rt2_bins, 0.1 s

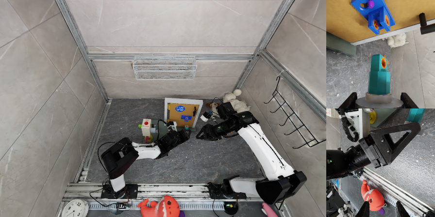R 210 -137 271, 4 65 -76, 17 -75 -64, 34. L 301 -92 150, 62 -71 -34, -7 -48 88, 52. Camera -120 63 901, 64 0 -77, 0 -100 0

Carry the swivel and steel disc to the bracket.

0 128 128 128 128 128 128 166 131 127 128 128 128 128 223
